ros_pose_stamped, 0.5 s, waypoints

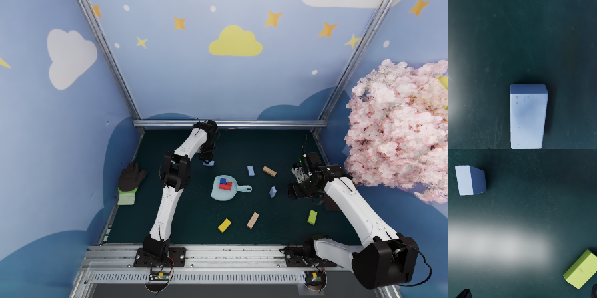R 213 -273 146, 20 2 -98, 13 -99 1, 77. L 470 134 56, 7 -1 -100, 98 -17 7, 45. Camera -135 56 869, 64 -1 -77, 0 -100 1
right_pose: {position: {x: 0.2135, y: -0.2735, z: 0.1462}, orientation: {x: -0.993, y: -0.065, z: -0.102, w: 0.001}}
right_gripper: {position: 0.0771}
left_pose: {position: {x: 0.4702, y: 0.1340, z: 0.0556}, orientation: {x: 0.763, y: 0.645, z: 0.021, w: 0.027}}
left_gripper: {position: 0.0451}

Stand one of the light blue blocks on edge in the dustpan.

right_pose: {position: {x: 0.2136, y: -0.2734, z: 0.1463}, orientation: {x: -0.993, y: -0.065, z: -0.102, w: 0.001}}
right_gripper: {position: 0.0777}
left_pose: {position: {x: 0.4755, y: 0.1327, z: 0.0203}, orientation: {x: 0.766, y: 0.642, z: 0.024, w: 0.036}}
left_gripper: {position: 0.0460}
